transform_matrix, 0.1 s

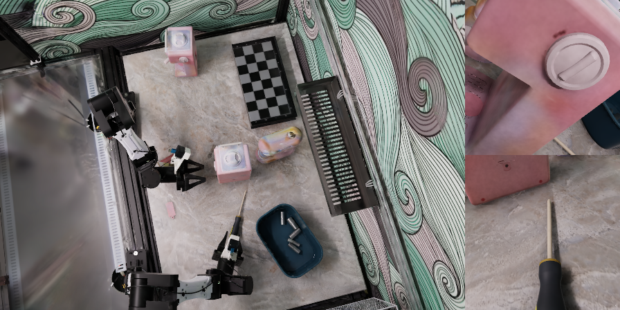R 348 -201 64, 31 86 -40, 92 -38 -9, 39. L 267 26 113, 99 -6 -15, 5 -79 61, 65. Camera 343 -236 1417, 3 23 -97, 99 -13 0
right matrix: 0.227 0.922 0.314 0.348 0.337 -0.376 0.863 -0.201 0.914 -0.090 -0.396 0.064; gripper: 0.039
left matrix: 0.155 0.048 0.987 0.267 0.612 -0.789 -0.058 0.026 0.775 0.613 -0.152 0.113; gripper: 0.065

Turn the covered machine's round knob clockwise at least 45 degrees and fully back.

right matrix: 0.135 0.937 0.323 0.355 0.315 -0.350 0.883 -0.198 0.940 -0.018 -0.342 0.083; gripper: 0.040
left matrix: 0.081 0.048 0.996 0.265 0.824 -0.566 -0.040 0.032 0.561 0.823 -0.086 0.136; gripper: 0.064
